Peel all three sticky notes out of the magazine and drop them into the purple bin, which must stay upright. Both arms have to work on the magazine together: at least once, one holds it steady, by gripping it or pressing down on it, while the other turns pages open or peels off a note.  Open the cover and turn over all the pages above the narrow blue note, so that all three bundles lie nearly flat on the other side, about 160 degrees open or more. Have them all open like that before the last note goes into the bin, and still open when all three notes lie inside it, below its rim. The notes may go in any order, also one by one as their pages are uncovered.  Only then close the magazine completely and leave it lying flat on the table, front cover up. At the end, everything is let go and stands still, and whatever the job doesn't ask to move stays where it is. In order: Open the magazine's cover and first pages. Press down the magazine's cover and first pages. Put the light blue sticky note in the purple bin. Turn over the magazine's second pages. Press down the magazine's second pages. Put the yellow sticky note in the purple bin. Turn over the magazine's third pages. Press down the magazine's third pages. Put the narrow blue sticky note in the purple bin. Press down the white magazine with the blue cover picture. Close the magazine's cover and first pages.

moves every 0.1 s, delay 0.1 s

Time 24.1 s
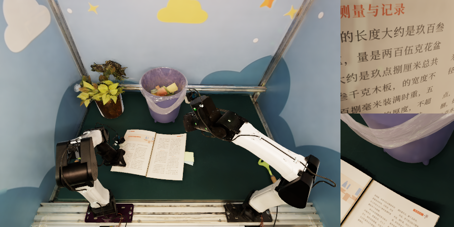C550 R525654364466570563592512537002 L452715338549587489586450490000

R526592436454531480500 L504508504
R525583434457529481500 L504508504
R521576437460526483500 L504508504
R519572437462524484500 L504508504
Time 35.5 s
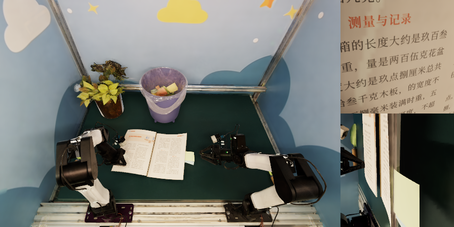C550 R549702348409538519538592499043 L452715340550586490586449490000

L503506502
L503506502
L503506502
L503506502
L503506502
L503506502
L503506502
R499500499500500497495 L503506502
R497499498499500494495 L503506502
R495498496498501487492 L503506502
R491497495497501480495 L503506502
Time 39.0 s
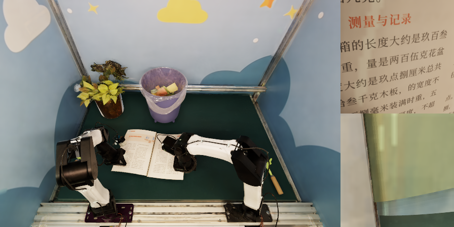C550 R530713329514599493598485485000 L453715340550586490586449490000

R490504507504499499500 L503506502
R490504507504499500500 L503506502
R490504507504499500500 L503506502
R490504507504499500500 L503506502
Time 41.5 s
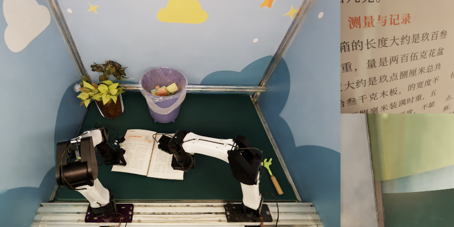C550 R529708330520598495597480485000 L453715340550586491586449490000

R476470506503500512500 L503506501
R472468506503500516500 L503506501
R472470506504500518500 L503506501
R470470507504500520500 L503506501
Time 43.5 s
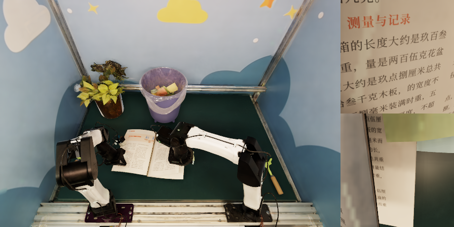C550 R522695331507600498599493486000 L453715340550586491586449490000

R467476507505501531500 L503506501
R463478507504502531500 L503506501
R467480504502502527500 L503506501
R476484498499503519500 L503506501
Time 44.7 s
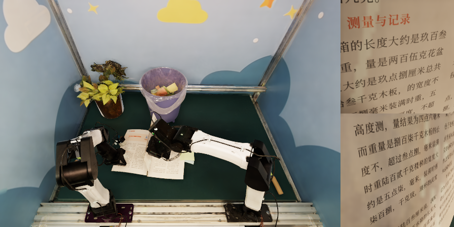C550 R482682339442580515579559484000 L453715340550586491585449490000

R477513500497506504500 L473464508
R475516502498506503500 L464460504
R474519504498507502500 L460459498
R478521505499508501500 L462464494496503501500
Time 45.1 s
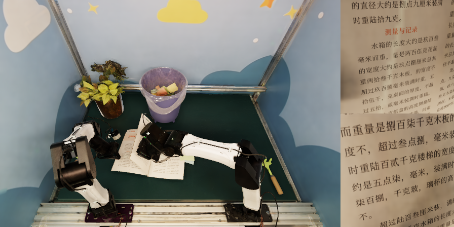C550 R470685339435574516572567481000 L442704346550587497586450489000

R483521506499508500500 L466469491495503500500
R494516505499507498500 L480479488495504500500
R502511505498505497500 L490486487495504499500
R510508504498504495500 L498491488496504500500
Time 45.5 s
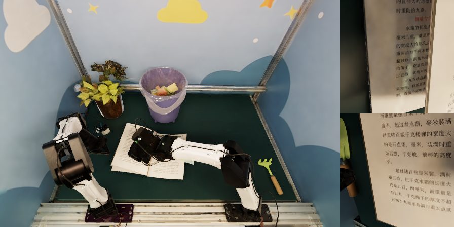C550 R462689340433571519568570479000 L434698346549587496586450489000

R513508503498503494500 L499493492497503500500
R515510502498503493500 L497493495
R516513501498503492500 L497494496
R516513501497502492500 L497495497
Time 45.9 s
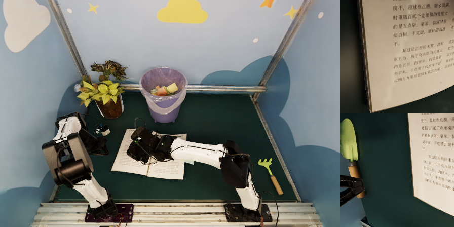C550 R461688340431570521566572479000 L434697345550586493586450488000

R516513500497502492500 L498497497
R514512499497501493500 L499499498
R512510498498501494500
R509507499499501496500
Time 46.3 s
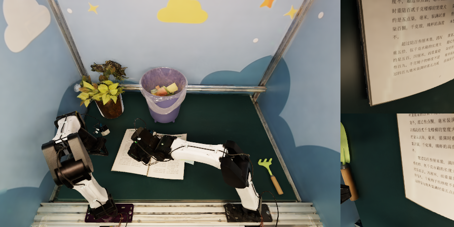C550 R463690340435573520569568477000 L434696344549586491586450488000

R506504500
R504502500
R503501500
hold
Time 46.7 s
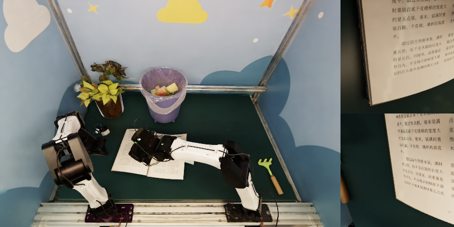C550 R464691340437575520571567476000 L433696344549586491586450488000

R501498500
R499495501
R499494501
R499494501
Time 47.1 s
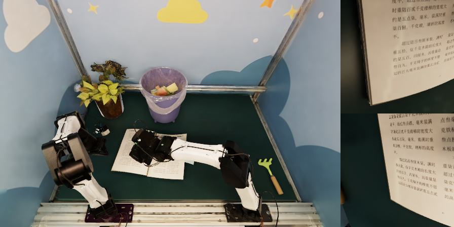C550 R465692340437575520571566476000 L433696344549586491586450488000

R499494501
R499494501
R499494501
R511490502500499503514
R523486504501498504508
R548478507501497506509
R563469508502494510500
R575467508503492512508
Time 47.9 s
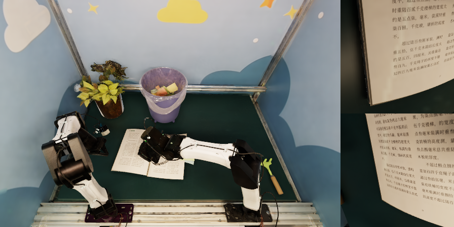C550 R480689342437574521570567474011 L433696344549586491586450488000

R577465508505490514506
R568476505506489514509 L504502500
R559487500505488513506 L509505499
R552504497505486512507 L523514496
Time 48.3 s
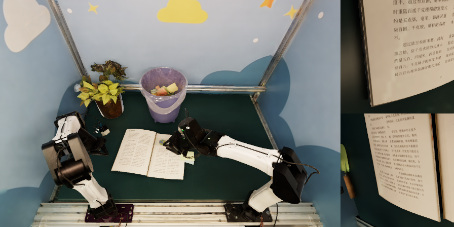C550 R509679348428565525561576477021 L433697344549587492586450488000

R551514496506486512505 L536521493
R550523496507486513507 L545524494
R548525495509486515505 L545524499503498500500
R543525496511485516507 L535524504504497500500
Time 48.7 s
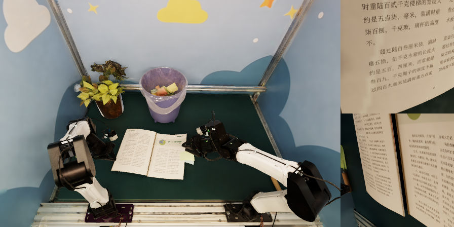C550 R529687349423559524556581480029 L444704340549586487585450488000

R539525496512485517505 L527523506504496500500
R531521495513485516507 L518523507505496500500
R526520495512485515505 L514523507504497500500
R515515493511485512508 L510520506504498499500
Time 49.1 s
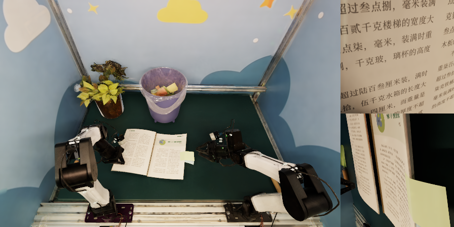C550 R546699350417549525547587486037 L452712339548587488586450489000

R508509493510487511505 L508517506503498499500
R499501492508488508500 L506513503
R496498492505490507500 L506510502
R495498493503492505500 L506509501
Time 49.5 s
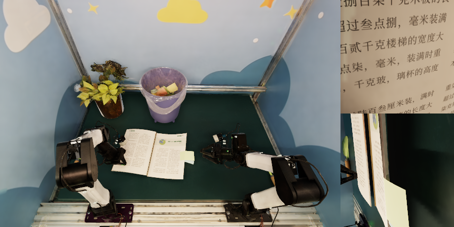C550 R551703350412542523542591496043 L453715340548587491587451490000

R495499494501494505500 L506509501
R495500494500495504500 L506509501
R495501494499495504500 L506509501
R496501495499496503500 L505509500
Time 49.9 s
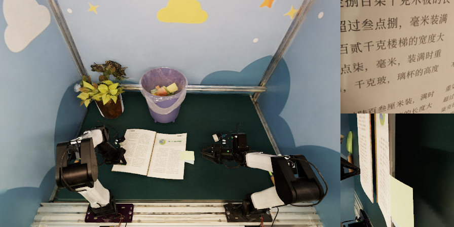C550 R550702349411539521540592499043 L453715340549587492586451491000

R497500496499497502500 L505509500
R498499498 L505509500
L505509500
L504509500
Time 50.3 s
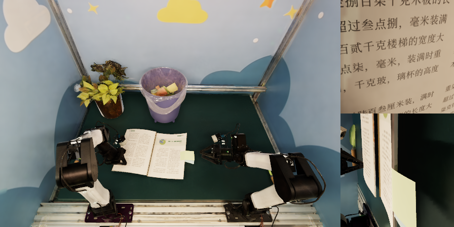C550 R550702348409538519538592499043 L453715340549587492586450491000

L504509500
L504509500
L505509500
L504509500
R495502503 L504509500
R489503505 L504509500
R481505509500500500500 L504509500
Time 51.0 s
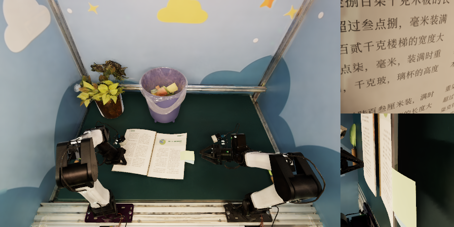C550 R549703348409537518538593499043 L453715340549587492586450491000

R476506513 L504509500
R476506515 L504509500
R478503517503503499500 L504509500
R480500519504504499500 L504509500
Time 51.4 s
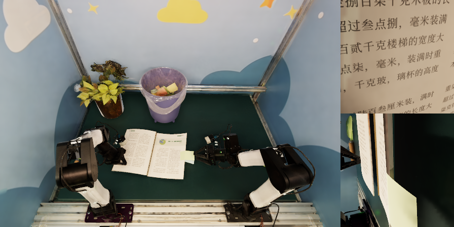C550 R542706348408538513538593497043 L453715340549587492586450491000

R480499518504504500500 L504509500
R483499516504505500495 L504509500
R486499514503505500495 L504509500
R492497513503505499477 L504509500
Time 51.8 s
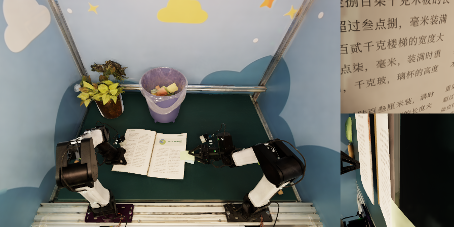C550 R535708350408538513538593498040 L453715340549587492586450491000

R495495512503504499479 L504509500
R497495511503504499471 L505509500
R497495509503503500481 L504509500
R498496507502503500495 L504509500
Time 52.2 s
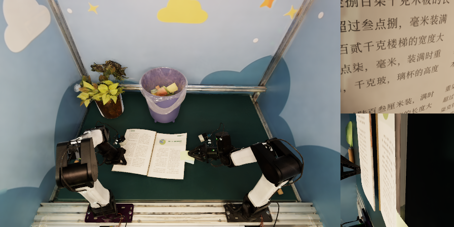C550 R534707351409538515538592499003 L453715340549587492586450491000

R498496507502503499500 L504509500
R497495507502503499500 L504509500
R497494507503503499500 L504509500
R496489507503503499500 L504509500
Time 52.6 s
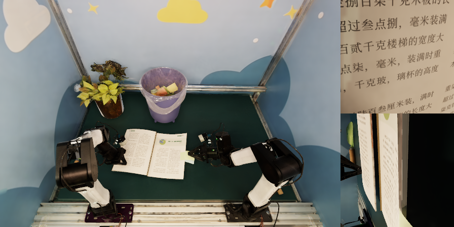C550 R534707351409538515538593498001 L453715340549587492586450491000

R494483507503502500500 L504509500
R495476507503502500500 L504509500
R497470507503502500500 L504509500
R504461505504502500500 L504509500
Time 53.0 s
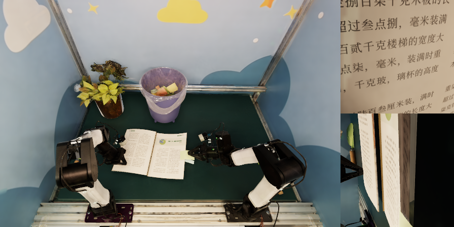C550 R534705351409538515538592497001 L453715340549587492586450491000

R512457504503502500500 L504509500
R517463501 L503509500
R519473497 L503509499
R513488493496500498500 L503509499
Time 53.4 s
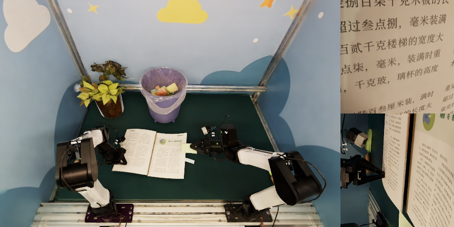C550 R537690354409536520537593502001 L453715340550586492586450491000

R507497492496499498500 L503509499
R503499494497499499500 L503509500
R502497497 L503509500
R501495499 L503509500
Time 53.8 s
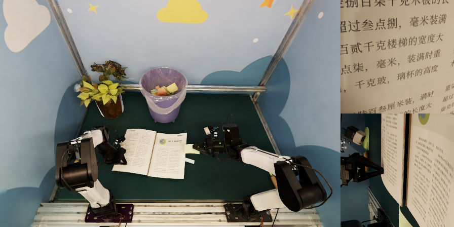C550 R538691352410539518539592498001 L453715340550586492586450491000

R501494499 L503509499
R501493500 L503509500
R501494501 L503509499
R501496501 L503509499
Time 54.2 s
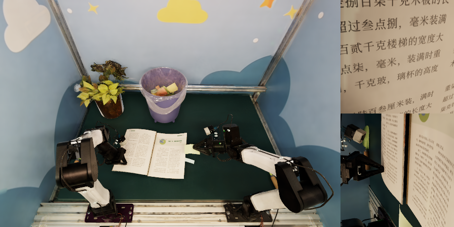C550 R538690352409538517539592498001 L453715340550586492586450491000

L503509499
L503509499
L503509499
L503509500
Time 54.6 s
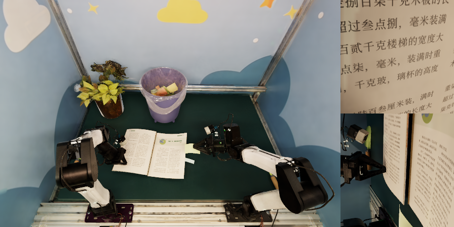C550 R538689352409538518538592499001 L453715340550586492586450491000

R500492502505501498500 L503509500
R500484505509501496500 L503509499
R500466511519504490500 L503509499
R500454517527506486500 L503509499
R500445522534508481500 L503509499
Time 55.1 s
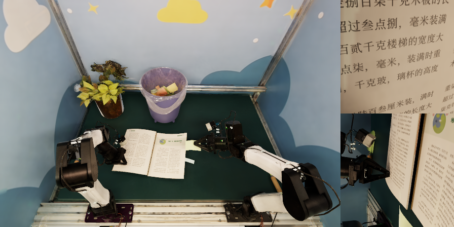C550 R538681354410538523541591510001 L453715340550586492586450491000

R501445526536510477500 L503509500
R501452531536512476500 L503509499
R500459534535513475500 L503509499
R499463539536514475500 L503509499
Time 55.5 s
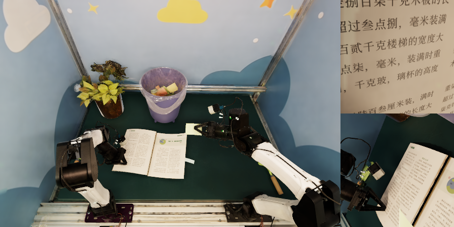C550 R536655361420538546558568544001 L453715340550586492586450491000

R498462543539515475500 L503509499
R495462549540515475500 L503509500
R493461553542516475500 L503509500
R489460557539515478500 L503509499
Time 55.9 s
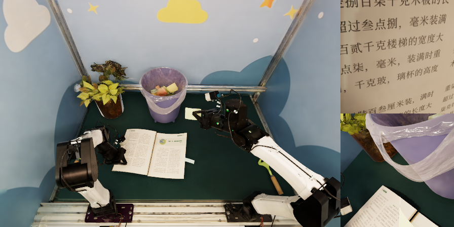C550 R532642372432532566573533559001 L453715340550586492586450491000

R487459557536513481500 L503509500
R482467559526511486500 L503509499
R477477560518509489500 L503509499
R468492563508506492500 L503509499
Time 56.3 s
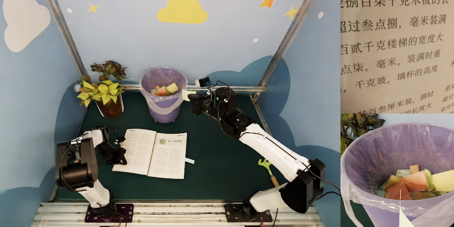C550 R526631389442522578581503559001 L453715340550586492586450491000

R462505565501505493500 L503509499
R459518563494504493500 L503509500
R460530559489503493500 L503509500
R466535547487503494500 L503509499
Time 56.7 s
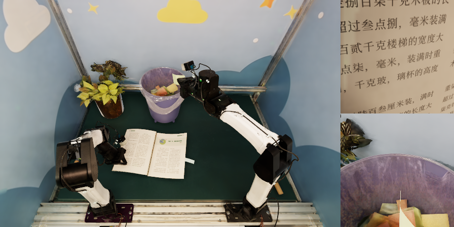C550 R514629410444524579581498558001 L453715340550586492586450491000

R471538537486503494500 L503509500
R482534521488503495500 L503509499
R489529511490503497500 L503509499
R495526503492503497500 L503509499
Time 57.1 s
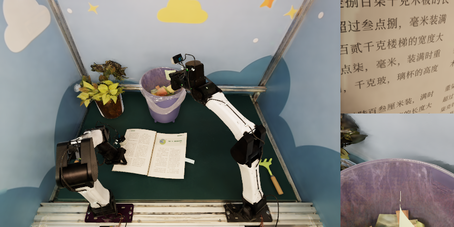C550 R508633419445531578581499558001 L453715340550586492586450491000

R495520503495503499500 L503509499
R494518504496503500500 L503509499
R494518505497503500500 L503509499
R494518505497503500500 L503509499
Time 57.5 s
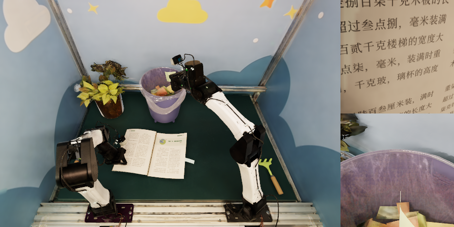C550 R508634419446534577582499558001 L453715340550586492586450491000

R494518505497503500500 L503509499
R494517505497502499500 L503509499
R496514505 L503509500
R499508504 L503509499
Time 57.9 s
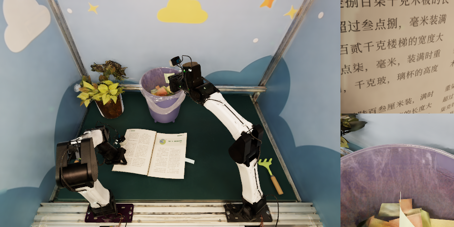C550 R506638419447536576582501557001 L453715340550586492586450491000

R502498501 L503509499
R502492499 L503509499
R502492499 L503509499
R501492499 L503509500
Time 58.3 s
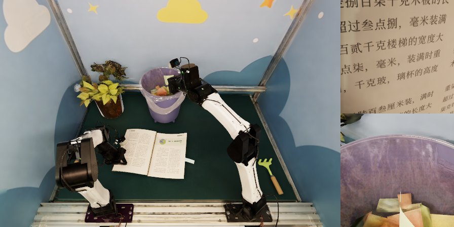C550 R506641420448538576583501556001 L453715340550586492586450491000

R501492499 L503509500
R501492499 L503509500
R501494499 L503509500
R501496499 L503509499
R501497499 L503509499
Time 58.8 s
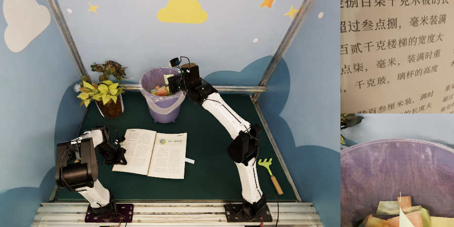C550 R506640420448537577583501556001 L453715340550586492586450491000

R501498499 L503509499
R501497499500500500530 L503509499
R501498499500500500530 L503509499
R501498499501500500520 L503509499
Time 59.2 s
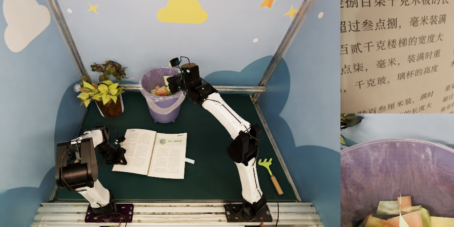C550 R506640420448537577583501556020 L453715340550586492586450491000

L503509499
L503509499
L503509499
L503509499
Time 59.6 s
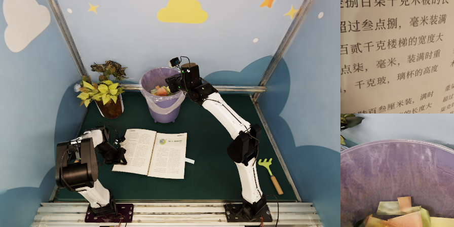C550 R506640420448537577583501556030 L453715340550586492586450491000

L503509499
R504494495 L503509499
R508491492 L503509499
R519486478501500501496 L503509499
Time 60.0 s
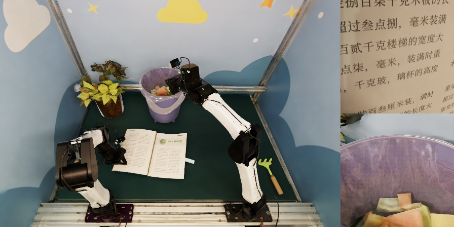C550 R507641419448538576583501556030 L453715340550586492586450491000

R528481466501500501500 L503509499
R538480451500499500495 L503509499
R543476445 L503509499
R542485443501500501495 L503509499
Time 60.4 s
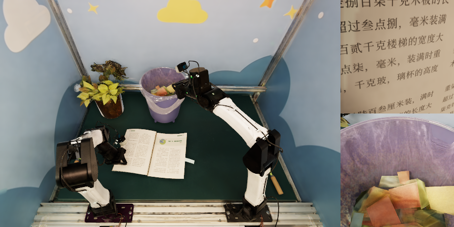C550 R516637406449540576583501556025 L453715340550586492586450491000

R537497443 L503509499
R525520447495502498492 L503509499
R515539450490504496494 L503509499
R506558451477512493491 L503509499
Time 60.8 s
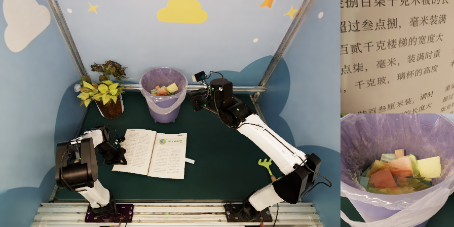C550 R530634383449539577584501555016 L453715340550586492586450491000

R503574448465519489494 L503509499
R505585447455526485494 L503509499
R511592445449532482500 L503509499
R516591447451533481493 L503509499
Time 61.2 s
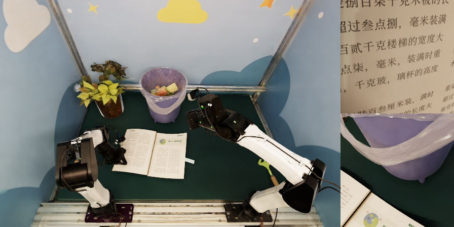C550 R527650368461563567589509544006 L453715340550586492586450491000

R520591444453532480500 L503509499
R524587441455530480500 L503509499
R522578441458528481500 L503509500
R517572442461526483500 L503509499
